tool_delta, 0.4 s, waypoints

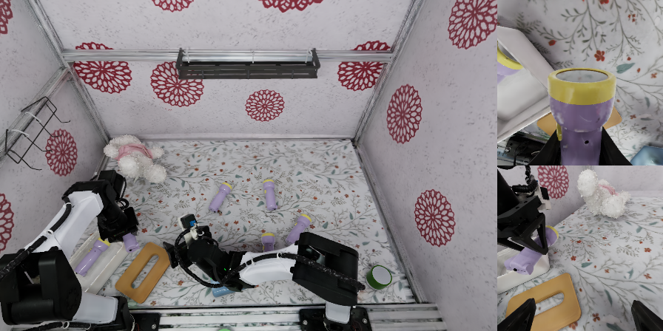R -199 752 346, -70 34 62, 71 25 66, 89. L -369 779 366, 3 100 1, 87 -3 49, 36. Camera 887, 1 77 64, 100 -1 0

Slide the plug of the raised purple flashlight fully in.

R499496496502498499501 L493388493488505574482
